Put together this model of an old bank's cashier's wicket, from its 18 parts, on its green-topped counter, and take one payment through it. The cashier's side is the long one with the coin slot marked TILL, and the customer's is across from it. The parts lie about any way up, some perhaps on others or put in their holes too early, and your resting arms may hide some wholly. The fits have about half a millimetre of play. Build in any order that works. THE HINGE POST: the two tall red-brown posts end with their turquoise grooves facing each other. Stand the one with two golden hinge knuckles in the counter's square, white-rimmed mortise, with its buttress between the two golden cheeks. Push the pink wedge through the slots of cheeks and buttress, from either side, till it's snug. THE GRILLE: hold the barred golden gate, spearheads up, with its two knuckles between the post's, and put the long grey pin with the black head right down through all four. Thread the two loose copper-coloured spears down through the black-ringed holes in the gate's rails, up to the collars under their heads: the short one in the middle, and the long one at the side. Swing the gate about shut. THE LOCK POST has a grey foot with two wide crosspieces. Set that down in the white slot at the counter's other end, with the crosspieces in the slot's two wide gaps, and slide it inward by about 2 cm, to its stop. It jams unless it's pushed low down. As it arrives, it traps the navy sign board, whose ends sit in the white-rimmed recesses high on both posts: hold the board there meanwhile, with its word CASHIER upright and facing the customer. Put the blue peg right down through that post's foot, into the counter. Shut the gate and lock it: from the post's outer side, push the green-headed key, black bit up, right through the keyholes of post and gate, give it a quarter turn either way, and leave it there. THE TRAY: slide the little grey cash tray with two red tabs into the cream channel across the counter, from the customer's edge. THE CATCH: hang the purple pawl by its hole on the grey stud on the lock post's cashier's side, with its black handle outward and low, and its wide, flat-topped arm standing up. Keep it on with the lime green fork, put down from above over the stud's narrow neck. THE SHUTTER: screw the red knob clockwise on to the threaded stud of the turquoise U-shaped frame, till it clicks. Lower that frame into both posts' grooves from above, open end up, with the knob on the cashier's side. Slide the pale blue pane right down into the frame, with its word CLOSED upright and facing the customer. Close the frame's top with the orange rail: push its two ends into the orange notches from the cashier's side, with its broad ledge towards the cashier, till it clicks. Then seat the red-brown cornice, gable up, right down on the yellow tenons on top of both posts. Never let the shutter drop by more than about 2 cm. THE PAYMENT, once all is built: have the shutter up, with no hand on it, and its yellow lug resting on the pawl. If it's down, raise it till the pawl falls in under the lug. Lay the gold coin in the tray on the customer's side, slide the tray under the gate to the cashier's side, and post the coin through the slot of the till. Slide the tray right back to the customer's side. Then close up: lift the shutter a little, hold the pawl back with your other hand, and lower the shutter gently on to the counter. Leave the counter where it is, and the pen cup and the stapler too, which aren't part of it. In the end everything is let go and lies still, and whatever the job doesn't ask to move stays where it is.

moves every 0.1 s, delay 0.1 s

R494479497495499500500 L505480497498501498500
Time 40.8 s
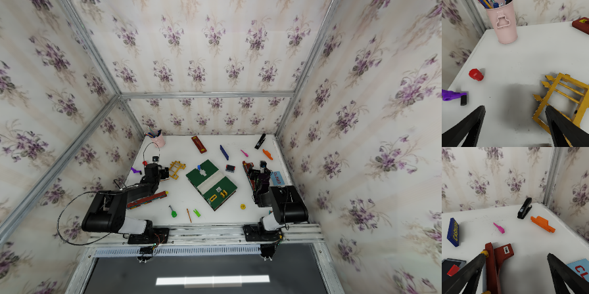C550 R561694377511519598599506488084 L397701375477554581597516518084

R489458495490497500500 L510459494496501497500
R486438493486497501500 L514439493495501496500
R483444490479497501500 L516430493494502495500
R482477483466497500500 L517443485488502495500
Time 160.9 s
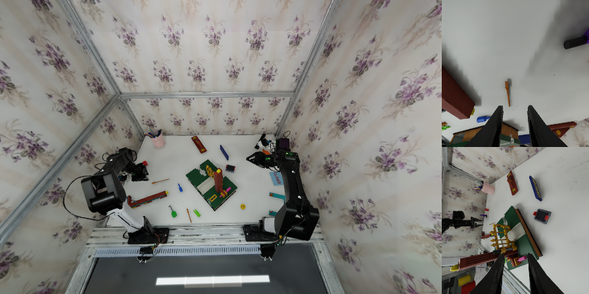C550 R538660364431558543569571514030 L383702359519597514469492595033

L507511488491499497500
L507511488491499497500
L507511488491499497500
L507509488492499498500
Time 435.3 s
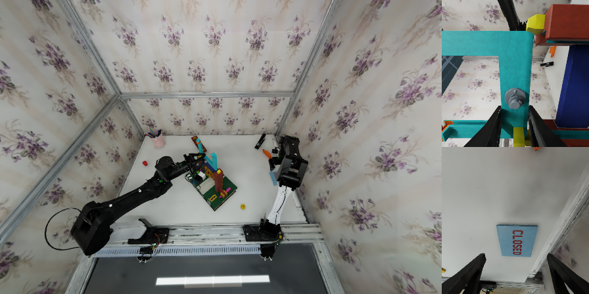C550 R596706375499599486599503511083 L480644358585499552501600499033

L500502498502497501490
L502501498
L503500499
L503499499
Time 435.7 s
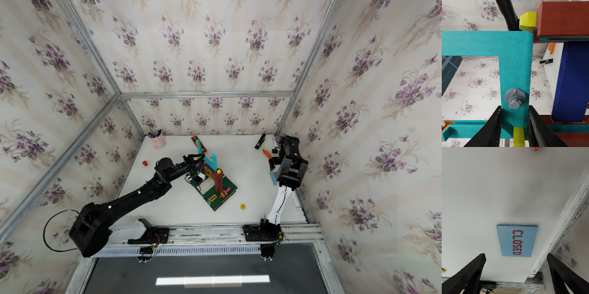C550 R596706375499599486599503511083 L479645357584500554500600501033

L503499499
L503499498
L503499499
L502499499
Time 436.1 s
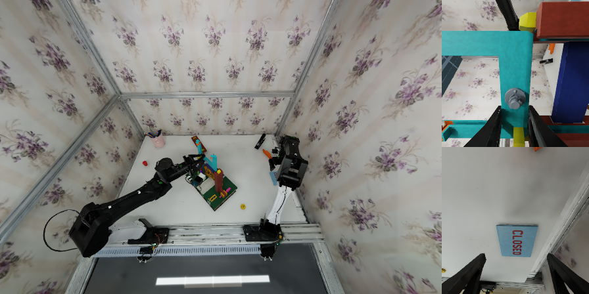C550 R596706376499599486599503511083 L480645357584500554500600501033

hold
hold
hold
R500509498501500499500 L500503501
R501518496 L500506501
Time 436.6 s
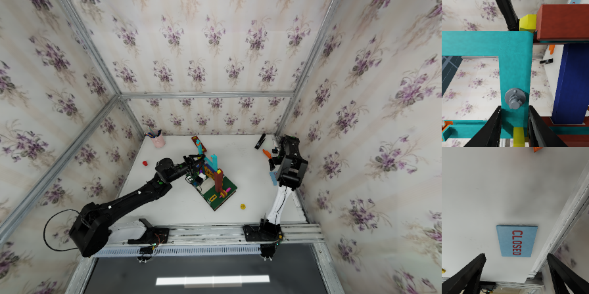C550 R596706376499599487599502511083 L480644357584499555500600501033

R501517495 L500507501
R502515496502500498500 L500510502
R502513499503500497500 L501510503498500500490
R501514497503500497500 L501511503
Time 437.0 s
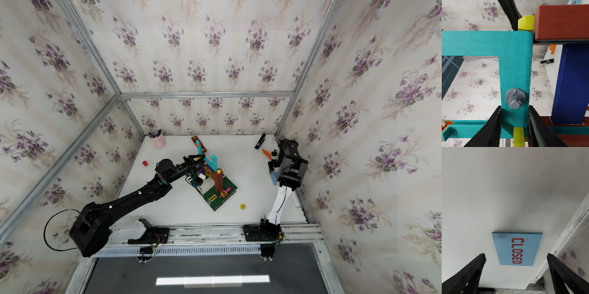C550 R596713374499599486599503511083 L480645357584498555501600502033

R502510498503500497500 L500513503
R503506500503500497500 L500514502
R503503501502500497500 L500514502
R503502500 L500513502
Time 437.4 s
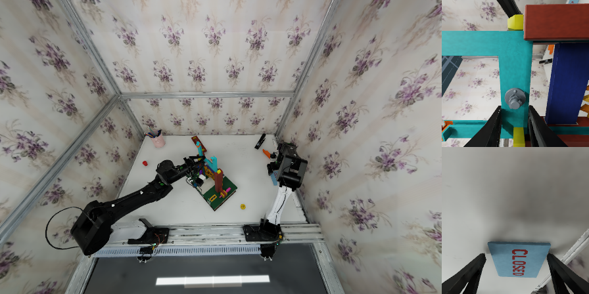C550 R596718374499599487599502511083 L480648357584499555500600501033

R502503497 L500513502
R501504496 L500513502
R501503495 L500512502
R501502495 L500509502
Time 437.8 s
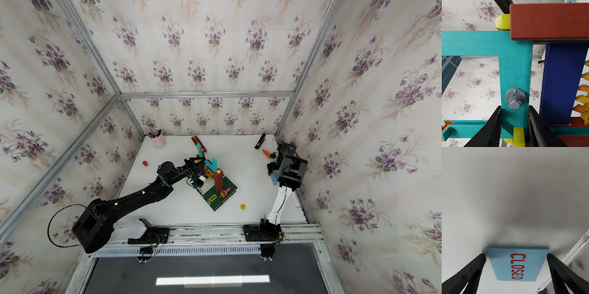C550 R596718374500599488599501511083 L480651357584499555500600501033

R501502495 L500506502
R501502495 L500505502
R501502495 L500505502
R501502496 L500506502
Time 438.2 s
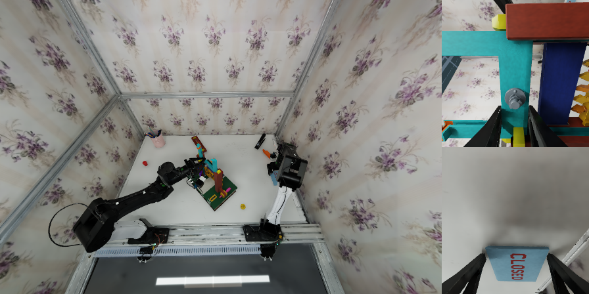C550 R596718374500599489599501511083 L480651357584498555501600502033

R501502496 L500505502
R500501496 L500504501
R499501497 L500502500
R499501497
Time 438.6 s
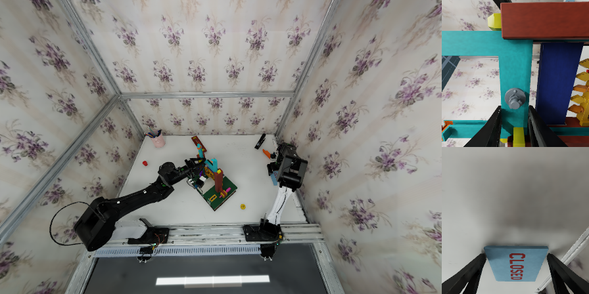C550 R597718374501599489599500511083 L480652357584499555500600501033

R499501497
R499501497
R499501497
R500501497
R499501497
R500501498
R500501498
R500501498
R499501498
R500501498
R499501498
hold
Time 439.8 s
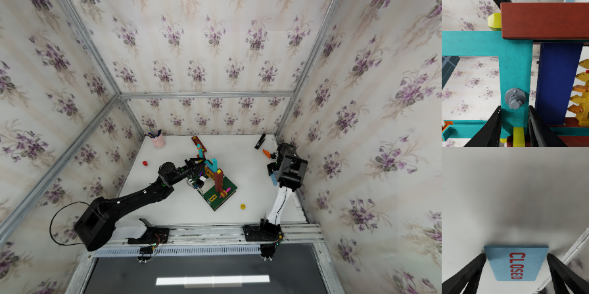C550 R597718373501599489599500511083 L480652357584499555501600500033

hold
hold
hold
R500501501501500501460 L500503500500500500514
R500501501501500501460 L500506500
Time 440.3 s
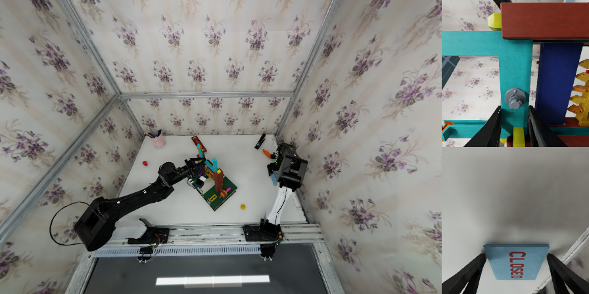C550 R597718373502599488599500511079 L480653357584499555501600500033

R500501502501500501460 L500509500
R500501502501500501460 L500508500501500499490
R500501502501500500460 L500511500502500499490
R500501502 L500514500503500498494
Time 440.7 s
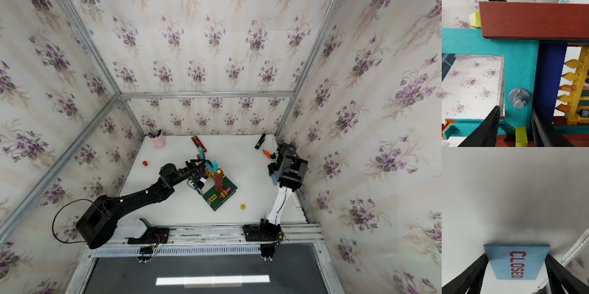C550 R597718373501599488599500511075 L480657357584502555499600498039

R500501502 L500517500503500498500
L501517500503500498500
R500492501 L501513500504500497500
R500483501 L501511500505500497500
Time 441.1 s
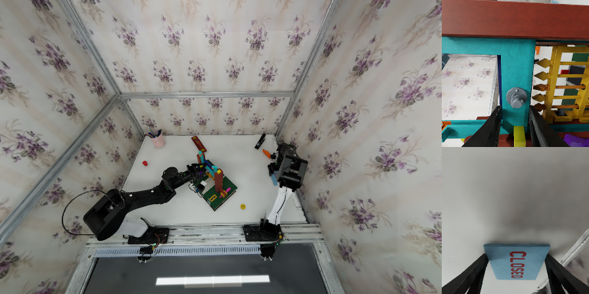C550 R597718373501599488599500511075 L480667357584504555498600496036

R500475501 L500511500505500497500
R500468501 L500509500505500497500
R502468505 L501503500506500496500
R502472507504500499490 L501500500506500496500
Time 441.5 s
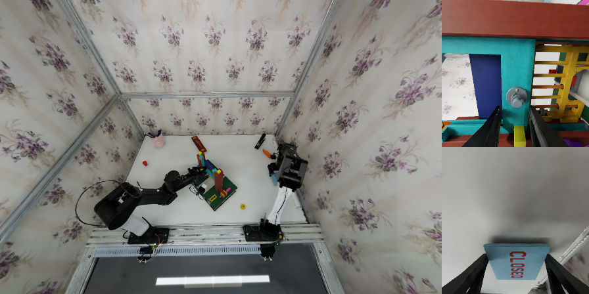C550 R596716371500599485599501511075 L480675357584504555498600496036

R502477506504500499490 L501498500505500497500
R502479506504500499490 L501499499504500497500
R503480508505500498490 L501498499504500498500
R503480509505500498490 L501501499503500498500
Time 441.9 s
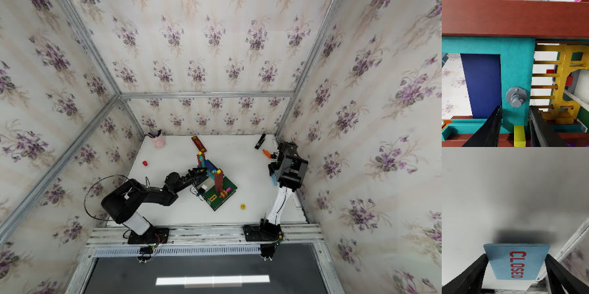C550 R596715371500599483599502511075 L480678358584502555499600498036

R503480509506500498490 L502502499503500498500
R503482508505500498490 L502501499503500498500
R501487504504500499490 L502501499
R500493503 L501499499
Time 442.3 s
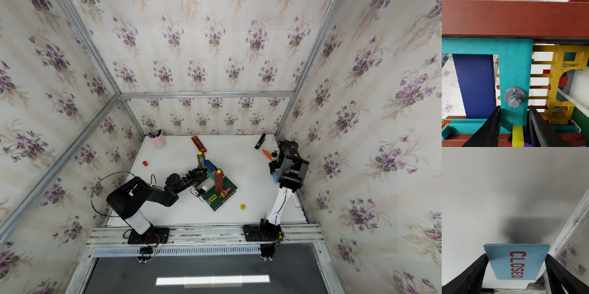C550 R597711373501599487599500511075 L480680357584501555500600498036

hold
R499502500
R500502500
R500502500
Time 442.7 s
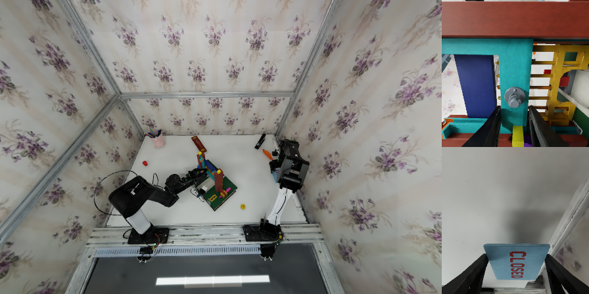C550 R597709373502599488599500511075 L480679357584499555501600500036

R499502501
R500502501
R500502500
R500502500
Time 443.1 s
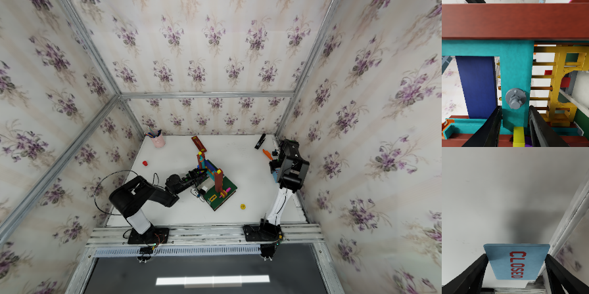C550 R597709373501599488599500511075 L480679357584499555501600501036

R500502500
R500502500
R500502500
R500502500
R500502500
R491491504504495500490 L500501500500500501512
R482479509509490500490 L500501500500500501512
R480474509511489500490 L500501500500500501507
